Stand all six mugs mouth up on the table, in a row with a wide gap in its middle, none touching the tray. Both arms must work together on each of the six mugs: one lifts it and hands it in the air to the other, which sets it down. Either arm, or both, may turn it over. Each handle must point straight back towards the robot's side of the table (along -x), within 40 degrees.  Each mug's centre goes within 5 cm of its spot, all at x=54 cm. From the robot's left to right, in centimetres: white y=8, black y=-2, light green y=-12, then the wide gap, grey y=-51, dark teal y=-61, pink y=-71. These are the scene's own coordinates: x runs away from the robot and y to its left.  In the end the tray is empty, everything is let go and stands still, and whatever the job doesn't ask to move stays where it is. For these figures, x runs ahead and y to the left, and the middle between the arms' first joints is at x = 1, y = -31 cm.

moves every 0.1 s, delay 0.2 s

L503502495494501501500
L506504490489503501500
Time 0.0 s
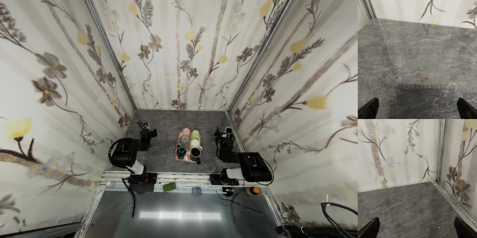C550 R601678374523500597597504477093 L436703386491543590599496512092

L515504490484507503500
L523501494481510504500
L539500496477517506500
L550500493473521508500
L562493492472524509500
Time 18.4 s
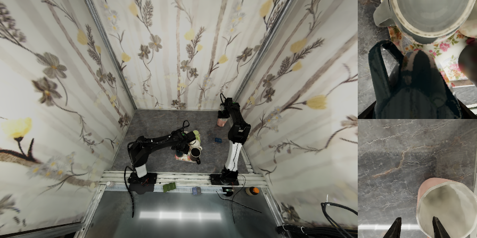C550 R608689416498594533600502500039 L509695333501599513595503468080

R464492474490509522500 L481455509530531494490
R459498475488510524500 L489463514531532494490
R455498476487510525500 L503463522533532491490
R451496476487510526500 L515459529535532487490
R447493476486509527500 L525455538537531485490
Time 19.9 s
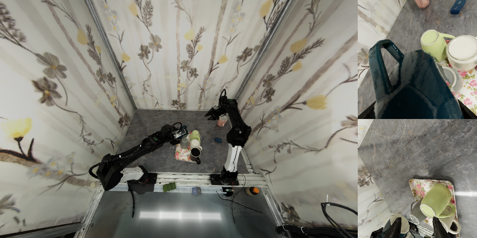C550 R564669397437577515568563462039 L508673357561555557534547418080

R456484487481505526500 L524422516556532482490
R460483491482505525500 L521424508558532482490
R463485491482504524500 L519426502559532482490
R467485492483503522500 L515432498558531483490
R470486493484502520500 L510437496557529484490
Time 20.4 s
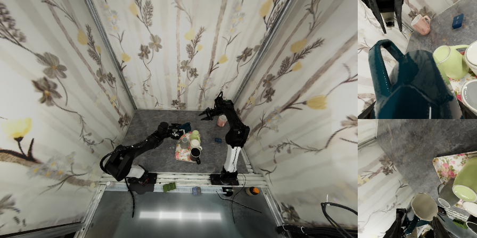C550 R549663392420560507547569445039 L512672367581530550516571432080

R474488494486501518500 L506443495553525485490
R476490494488500516500 L504448493549522487490
R478493494489500513500 L503453493544518489490
R479496493490499511500 L502456494540515490490
R481500492491499508500 L501458497534511491490
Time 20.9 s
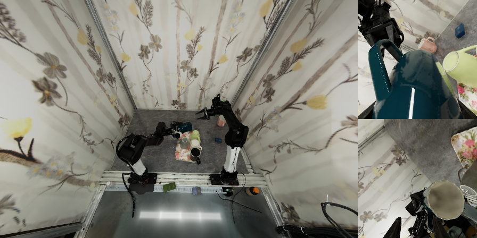C550 R540658391411545504532568434039 L515674371594507534509589455080

R484504492492498506500 L501459501529508492490
R488505494493498505500 L501455501526505492490
R492505496495498505500 L501452501525504492490
R494505497496499504500 L500452500523503492490
R495506497496498504500 L500454500522503493490
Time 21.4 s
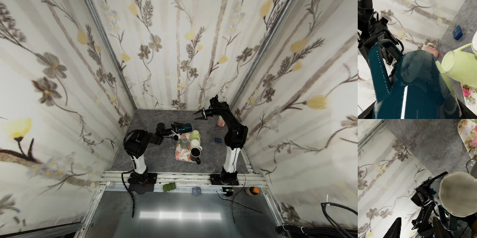C550 R536657389409542501529565430039 L515676371597501526508593465080

R495504497496498504500 L500456500521503493490
R495504496497498504500 L500457501520503493490
R495505497497498503500 L500461500518502494490
R496505498497499502500 L499470498514501495490
R498502500 L499481496509500497490
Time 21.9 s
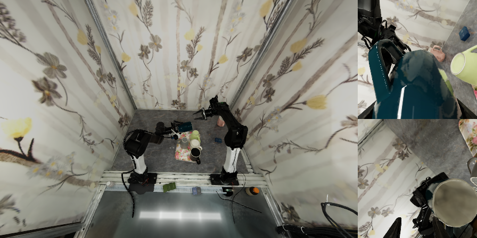C550 R535657388408540500528564429039 L515671372597496523510596474080

R499503501 L499487497506500498490
R500504501 L499490498504499498490
R500504501 L499492499
R501503501 L499496500
R501502501
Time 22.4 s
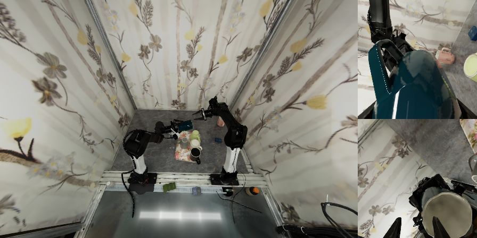C550 R534657388408538499527564428039 L515665371597490521513598484080

R501502501 L500502501
R501502501 L500503502
R500502501 L500503502
R500502501 L500503501
R500502501 L500503501
R501502501 L500503501
R501502501 L500503500
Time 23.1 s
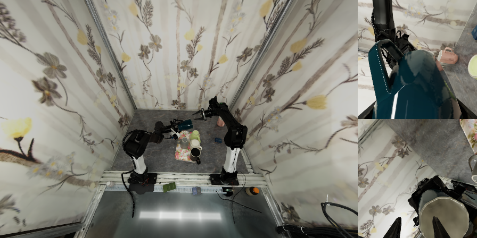C550 R534657388408538499527564428039 L515664371597489521514598486080

R500502501 L500503500
R500502501 L500503500
R500502501 L500503500
L500503500
L500503500
L500502499
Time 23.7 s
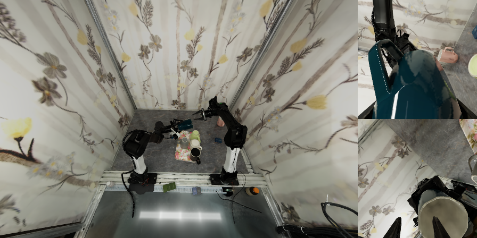C550 R534658388408538499527564428039 L515664371597489522514598485080

L500502499
hold
R496493501505501500500
R492485501510503500500
R486487496509503500500
R481486490508503500500
R477486487506502500500
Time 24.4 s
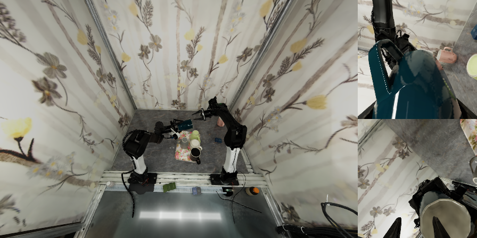C550 R533659389408538500526564427039 L515665371597490522514598484080

R475490488505501500500
R479495490503501499500
R483497491502500499500
R492494494503501499460
R498490497505502500460
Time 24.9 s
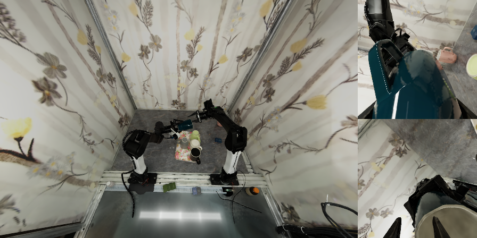C550 R523660383408539498528562427039 L515665371597490522514598484080

R501489498506502500484
R501488500508501500489
R501486501510500501490 L500498502
R501486501510500501490 L500498502
R500487501510500501490 L500498502500500500514
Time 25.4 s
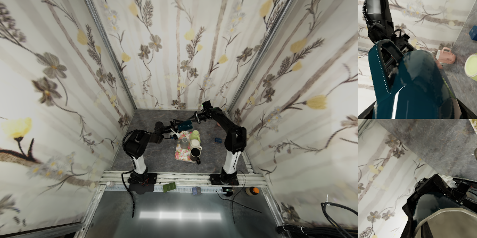C550 R522661382408539497527558423011 L515665371597490522513598484080

R500488502509500501490 L500498502499500500513
R500491503508500501490 L500500502498500500512
R499494500502499502493
R500496497499499502493 L502503499
R500497496498499501493 L502503499
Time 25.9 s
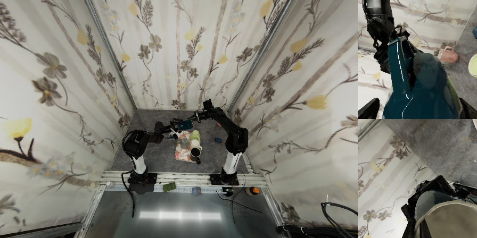C550 R522659383409540502527565429008 L515664371597489523515598485091

R510500494495499500493 L492499490502505501500
R520503491493498498493 L482495481505508500500
R531507503500499493493 L467507490494500502500
R540510518508502487493 L454520502483489503500
R541518530515502481493 L466529508472484507500
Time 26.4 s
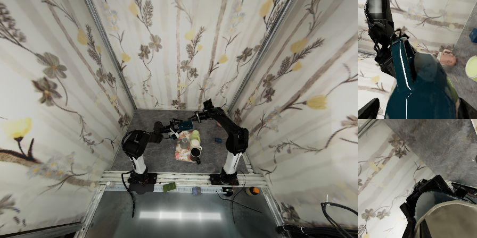C550 R524659382409541500529565430008 L512664369598490519514598484091

R535527533517500477492 L486543510462483510500
R532533531517498474493 L502553508457483513500
R532535530517496472492 L507561506454483516500
R536535531517495471493 L507563503453482519500
R540535533517494470493 L506559501455482521500
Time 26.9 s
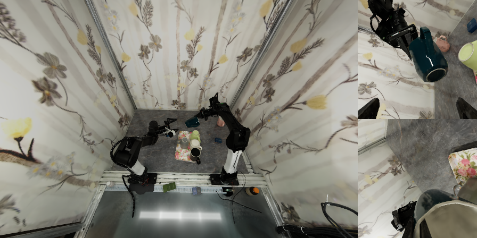C550 R538661393421559515544573447008 L504665372593502537513592463091

R546538533516494468493 L505553496457482522500
R549541532514493466493 L504550491458482523500
R551541529512491465493 L502545486459481523500
R552539527510490464493 L500539481460481524500
R553536525508489463493 L498536476462481524500
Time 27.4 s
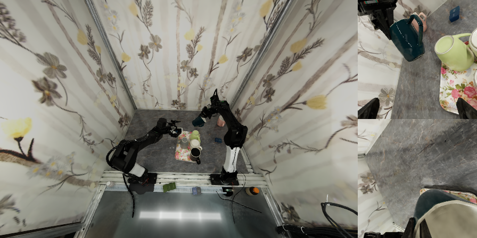C550 R552671404444579527572562468008 L510676373580539545507569428091

R554532523507488463493 L497535472462482524500
R553526523507488464493 L495540469461482525500
R552523523506489465493 L494544467460482526500
R548519526507490467493 L494544467461483525500
R544517529508491470493 L494540467463483524500
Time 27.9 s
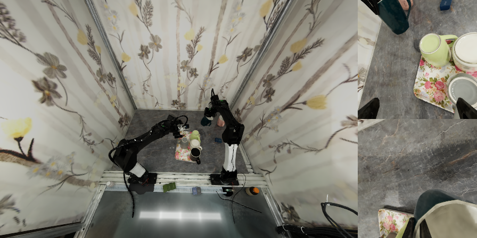C550 R568681413474591532594532488008 L516676367561569539512541409091

R535524526506494477493 L494538471467484521500
R526530525505496483493 L495536474471486520500
R520537518502498488493 L496535478476488517500
R516545510498500491493 L498534482480491515500
R514544504496502492493 L496534484484494512500
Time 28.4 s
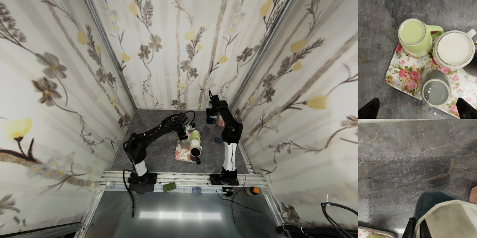C550 R577686419491592538600509501008 L520682362541588522524513404091

R514538503496503493493 L495534486487496511500
R514527505498503493493 L493529487490499509500
R513519506499503494493 L494524489492500508500
R513515506499503494493 L494520490493501507500
R513515505498503494493 L494519490493502507500
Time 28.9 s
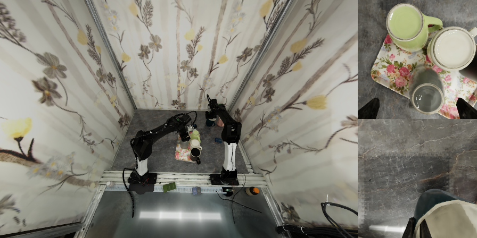C550 R578695419492593535600507503008 L521687360534593515532504405091

R513516503498503494493 L494519490493502507500
R513515503498503494493 L494519490494502507500
R512513503498503494493 L494517490494502506500
R509510502498502496493 L495511492496502504500
R508510500498502496493 L496506495498501502500
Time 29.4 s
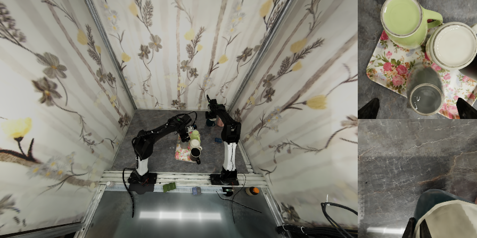C550 R579696420495593536600505502008 L521690359531594512532501405091

R506509499497501497493 L498503497
R505509498497501498493 L499503498
R503509497497501499493 L499503498
R502508496497501500493 L499503498
R502508496497501500493 L499502499
